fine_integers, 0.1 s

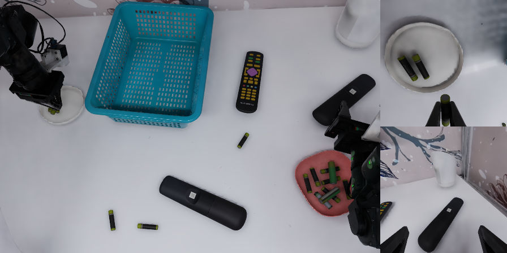R 365 -343 127, 96 -23 -16, -25 -96 -10, 87. L 418 340 69, -4 -9 -99, -20 -98 10, 9. Camera 10 -15 724, 47 4 -88, 3 -100 -3
36461,-34297,12695,22950,-3888,19704,8680,41838,34039,6874,30281,-3049,-517,918

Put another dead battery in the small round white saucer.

36465,-34303,12715,22943,-3893,19712,8680,45623,35691,4755,30366,1754,-219,0
